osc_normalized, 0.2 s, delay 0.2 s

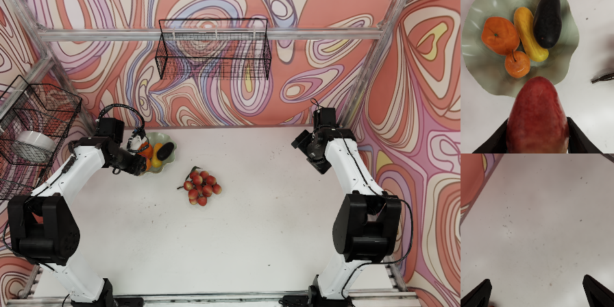R 437 -325 179, 48 -2 -88, -65 -68 -34, 95. L 428 273 148, 42 -10 -90, -37 -93 -7, 54. Camera -114 -57 883, 63 0 -78, -1 -100 -1

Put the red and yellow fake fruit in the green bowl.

[0.000, 0.000, 0.000, 0.000, 0.000, 0.000, -0.99, -0.002, 0.000, -0.001, 0.000, 0.002, -0.006, 0.70]
